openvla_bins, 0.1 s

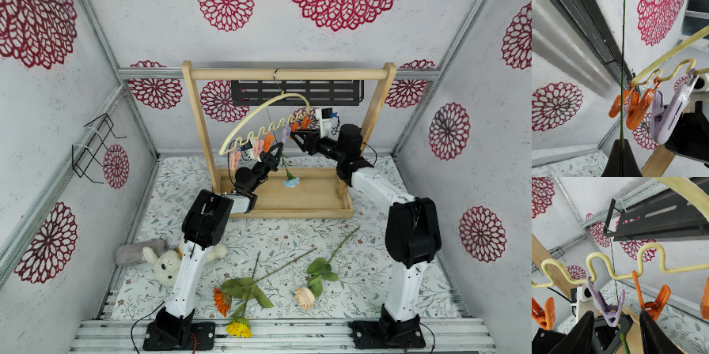R 106 -145 862, -81 -44 40, 54 -28 79, 45. L 50 -112 925, 62 -78 9, 34 16 -93, 1. Camera 891, 0 -64 -77

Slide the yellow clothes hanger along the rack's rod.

128 128 128 128 128 128 123 128 128 128 128 128 128 0
